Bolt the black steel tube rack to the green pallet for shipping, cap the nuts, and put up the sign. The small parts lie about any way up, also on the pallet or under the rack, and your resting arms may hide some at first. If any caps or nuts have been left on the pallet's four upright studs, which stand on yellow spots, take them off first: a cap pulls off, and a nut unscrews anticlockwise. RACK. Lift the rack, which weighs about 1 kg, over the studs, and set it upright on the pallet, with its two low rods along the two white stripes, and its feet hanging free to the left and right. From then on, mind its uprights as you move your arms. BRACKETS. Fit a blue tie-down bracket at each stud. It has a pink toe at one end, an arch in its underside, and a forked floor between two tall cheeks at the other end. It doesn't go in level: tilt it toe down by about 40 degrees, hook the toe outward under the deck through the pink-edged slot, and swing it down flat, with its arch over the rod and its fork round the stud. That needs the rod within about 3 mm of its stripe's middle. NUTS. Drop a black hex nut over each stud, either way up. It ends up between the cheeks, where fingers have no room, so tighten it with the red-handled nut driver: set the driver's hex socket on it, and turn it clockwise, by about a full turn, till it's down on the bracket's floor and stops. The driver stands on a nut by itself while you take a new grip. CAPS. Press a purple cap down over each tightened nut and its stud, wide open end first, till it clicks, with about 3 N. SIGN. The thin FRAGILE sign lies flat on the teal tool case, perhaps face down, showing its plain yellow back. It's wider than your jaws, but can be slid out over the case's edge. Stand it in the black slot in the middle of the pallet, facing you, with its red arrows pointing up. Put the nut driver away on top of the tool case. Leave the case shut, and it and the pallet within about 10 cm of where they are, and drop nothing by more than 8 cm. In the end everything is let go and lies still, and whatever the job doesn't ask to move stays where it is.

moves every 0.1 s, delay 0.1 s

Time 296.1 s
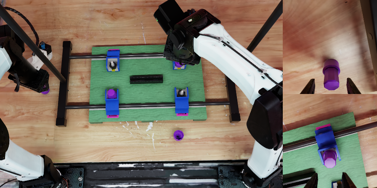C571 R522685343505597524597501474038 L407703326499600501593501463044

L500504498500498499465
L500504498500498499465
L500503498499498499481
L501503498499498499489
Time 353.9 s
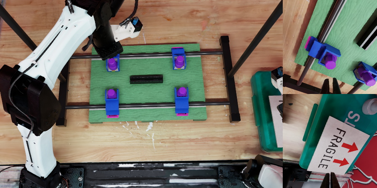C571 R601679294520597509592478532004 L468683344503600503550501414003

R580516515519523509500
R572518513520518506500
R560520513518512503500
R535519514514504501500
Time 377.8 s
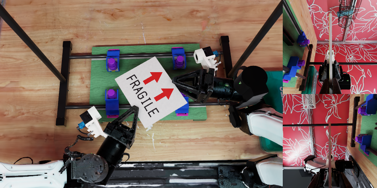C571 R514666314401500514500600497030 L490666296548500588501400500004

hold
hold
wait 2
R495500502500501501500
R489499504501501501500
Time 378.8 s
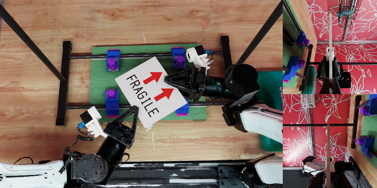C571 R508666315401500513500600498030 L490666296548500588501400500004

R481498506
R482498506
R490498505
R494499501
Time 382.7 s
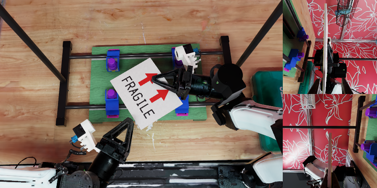C571 R500666317401499515499600499004 L486664286549499587498400500028

L493509501500498503500
L494507501
L496504501
hold
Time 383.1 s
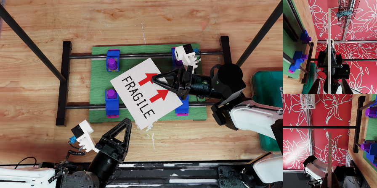C571 R500666317401499515499600499004 L485666287547501588501400500028

hold
hold
R503507502505499495497
R507514503509499490497
R508517506521497482497
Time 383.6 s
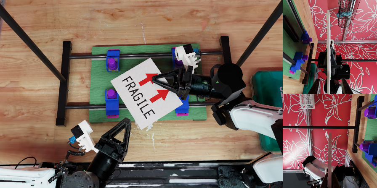C571 R501667317401501515501600500004 L485666287547501588501400500028

R506514506532495477497
R498507507540490473497
R492506507542487470497
R488507506540483467497
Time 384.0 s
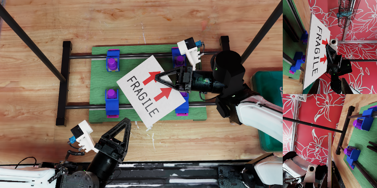C571 R503669320403517515521593529004 L484666287547501588501400500028

R487509504538481465497
R488508500536475463497
R490511499535472462497
R493515498533467462497
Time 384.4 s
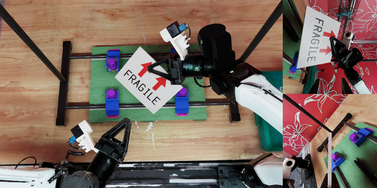C571 R497664325409539512536563569004 L484666287547501588501400500028

R496516495531464463497
R495512495530461466497
R494507496529459470497
R493510499524466478497
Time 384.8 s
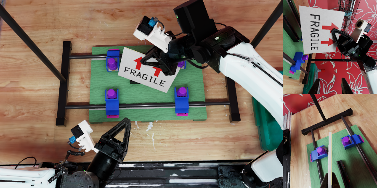C571 R492663329425566503520518596004 L484666287547501588501400500028

R493514501519473485497
R498521497509484490497
R498522496504490494497
R497519495501494497497
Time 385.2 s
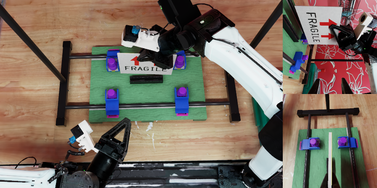C571 R491666331432574501501500600004 L484666287547500588501400500028

R496519494499496498497
R496516494498497498497
R495511495498498499497
R494507496
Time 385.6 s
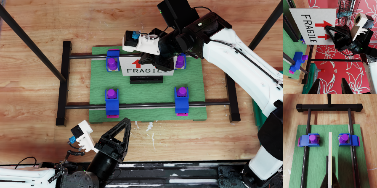C571 R492669331433575500500500600004 L484666287547500588501400500028

R494507495498498499497
R495507495498498499497
R495507495498498499497
R496507496498498499497
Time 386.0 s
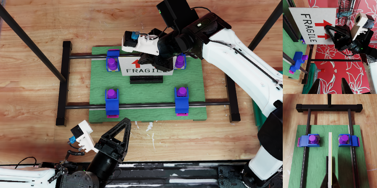C571 R491669330433575500499499600004 L484666287547500588501400500028

R497506497
R499503498
hold
hold
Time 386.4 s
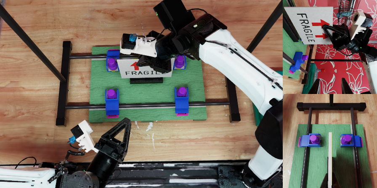C571 R490671330434575499498500600004 L484666287547500588501400500028

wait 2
R500504499
R499509500501500501497
R499509500
R499505500
R498497502502500502497
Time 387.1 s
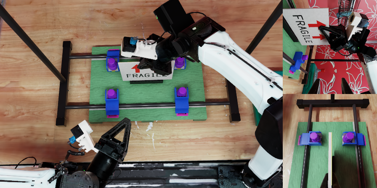C571 R491675329435576497498502600004 L484666287547500588501400500028

R497496503502500502497
R498496502
R498496502
R498496501
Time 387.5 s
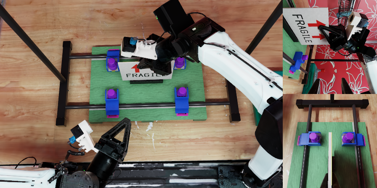C571 R490674329434575498498501600004 L484666287547500588501400500028

R499497501
R499497500
R500498500
R500498499
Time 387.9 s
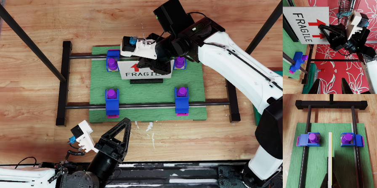C571 R490674330434575499498500600004 L484666287547500588501400500028

R500498499
R500498499
hold
R500498499
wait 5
R500501500
R500504500
R500507500
R500509501
R499510501
R499511501
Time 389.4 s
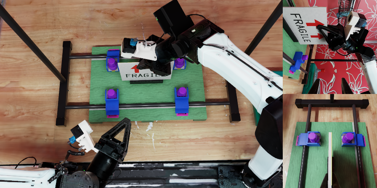C571 R490676330434575499498500600004 L484666287547500588501400500028

R500512501
R500511501
R500508501
R500505501
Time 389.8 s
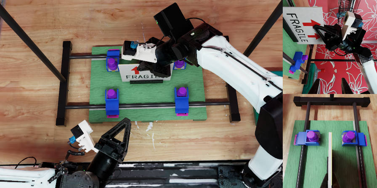C571 R490679329434575499498500600004 L484666287547500588501400500028

R500503501
R500503501
R500503501
R500503500
R500503500
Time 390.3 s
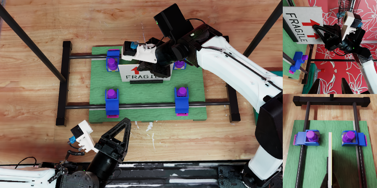C571 R490679330433575499498499600004 L484666287547500588501400500029

R500502500
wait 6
R500501500500500500525
R500501500500500500525
R500502500500500500518
R501502500
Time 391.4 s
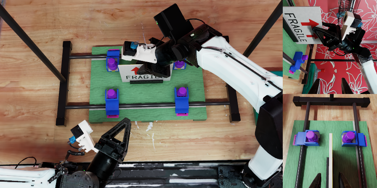C571 R490679330433574499498499600027 L484666287547500588501400500029

R501502500
R501502499
R508497498499500498500
R514492496498500498500
R523484494497500497500
R529474493497500498500
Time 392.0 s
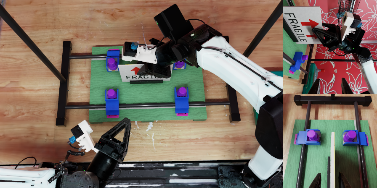C571 R491680329434575497497501600027 L484666287547500588501400500029

R535464494498501498500
R537457494500501498500
R545466485501502490500
R554479475500504482500
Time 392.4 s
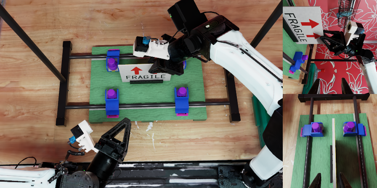C571 R501671328436577497500503600027 L484666287547500588501400500029

R565493463500505473500
R574502456499507466500
R584510446498506460500
R590514440498505455500
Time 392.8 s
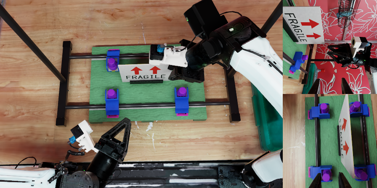C571 R518669317456590501505502600027 L484666287547500588501400500029

R584514441499502458500
R575511444499498461500
R556507459499498471500
R541505471499499479500
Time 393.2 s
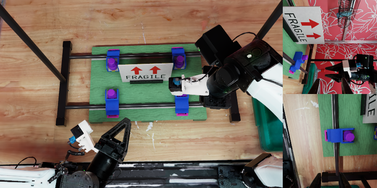C571 R536672302484599501504500600027 L484666287547500588501400500029

R528503484499500486500
R520501490499501490500
R515498494500501493500
R513498495500501494500
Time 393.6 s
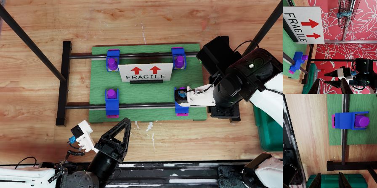C571 R541673298494600501503500600027 L484666287547500588501400500029

R512498495500501494500
R512498494500501494500
R510498495500501495500
R507499496499500497500
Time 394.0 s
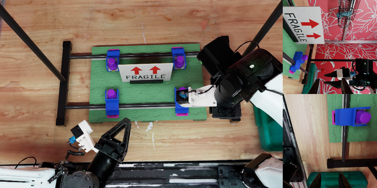C571 R543673298498600501503499600027 L484666287547500588501400500029

R504500498
hold
hold
hold
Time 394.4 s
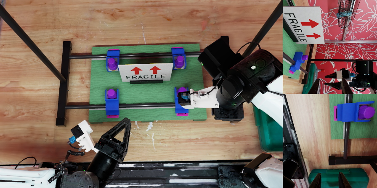C571 R545673297500600500503500600027 L484666287547500588501400500029

hold
hold
hold
hold
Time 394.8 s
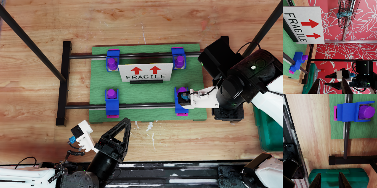C571 R545673297500600500503500600027 L484666287547500588501400500029

hold
hold
hold
hold
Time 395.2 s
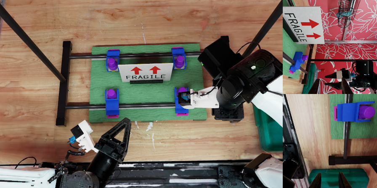C571 R545673297500600500503500600027 L484666287547500588501400500029

hold
hold
hold
hold
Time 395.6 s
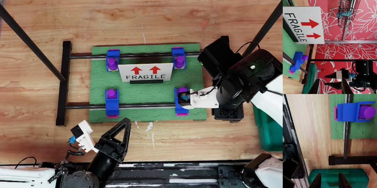C571 R545673297500600500503500600027 L484666287547500588501400500029

done
